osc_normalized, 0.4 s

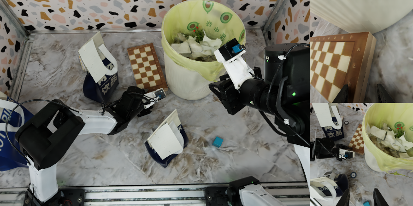R 251 -197 362, 61 43 -66, 57 -82 0, 34. L 389 -14 30, 69 -43 -58, -72 -44 -53, 40. Camera -21 -40 843, 42 0 -91, -2 -100 -1

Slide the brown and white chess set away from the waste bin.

[0.000, 0.000, 0.000, 0.000, 0.000, 0.000, 0.26, 0.054, 0.025, 0.032, 0.271, 0.121, -0.245, 0.13]
